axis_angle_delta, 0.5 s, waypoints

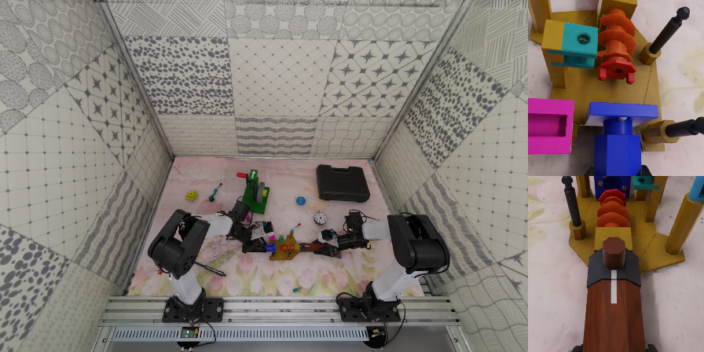R 216 -155 24, 0 87 -50, 100 0 0, 32. L 213 62 32, -17 -72 -67, -97 -1 26, 25. Camera -116 76 888, 64 -1 -77, 0 -100 2

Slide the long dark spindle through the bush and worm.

right rotation: -0.54 0.53 -0.65 0.1; gripper: 0.0
left position: 0.0 -1.2 0.1; rotation: -0.92 -0.22 -0.32 0.6; gripper: 0.1
